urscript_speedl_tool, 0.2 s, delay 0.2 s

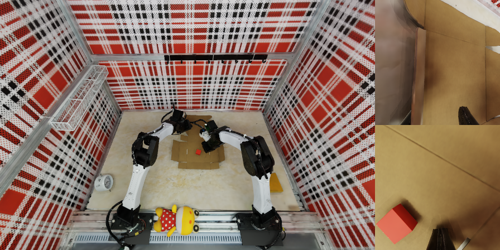R 111 866 501, -28 95 12, 87 20 46, 0. L -2 846 673, 48 72 50, 83 -56 0, 40. Camera 882, -1 77 63, 100 1 0

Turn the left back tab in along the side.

speedl(in_tool([0.000, 0.001, -0.001, -0.01, 0.00, 0.00]), a=5) # right
rq_move(255) # right
speedl(in_tool([0.000, 0.001, 0.001, 0.00, 0.00, 0.00]), a=5) # left
rq_move(142) # left
